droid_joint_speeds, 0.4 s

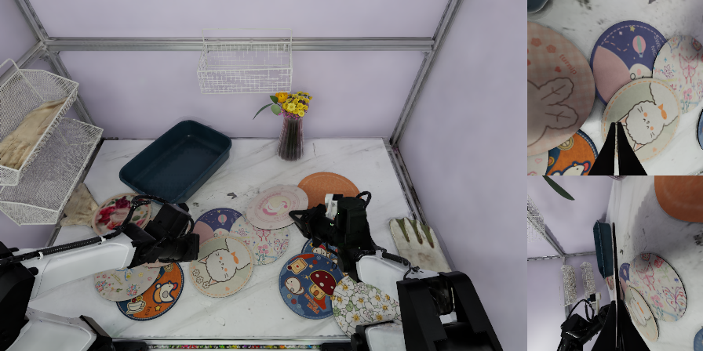R joints 9 74 22 26 -35 74, 317 -151 131, 63 68 -36, -24 -27 -93, 2. L joints -36 81 39 -20 -1 -35, 256 123 50, 38 -26 -89, -6 -96 26, 0. Camera -129 -74 824, 64 1 -76, 0 -100 0

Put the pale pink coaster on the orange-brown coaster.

[-0.23, 0.29, 0.03, 0.35, 0.08, 0.10, 1.00, 0.00, 0.00, 0.00, 0.01, -0.01, 0.00, 1.00]
